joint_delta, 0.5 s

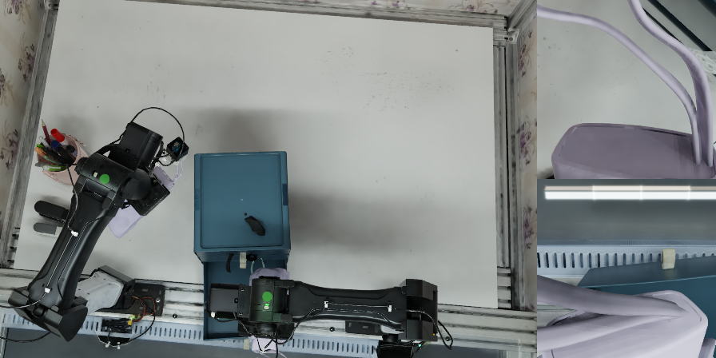R joints 91 91 87 -86 -12 -89, -43 -31 182, -20 0 -98, -1 100 0, 47. L joints -22 74 85 -90 1 22, 204 218 239, 18 -9 -98, -69 -72 -6, 48. Camera -83 -37 1455, 26 2 -97, 8 -100 0

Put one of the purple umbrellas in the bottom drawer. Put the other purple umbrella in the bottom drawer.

R454539363644476386456 L500500500500500500455
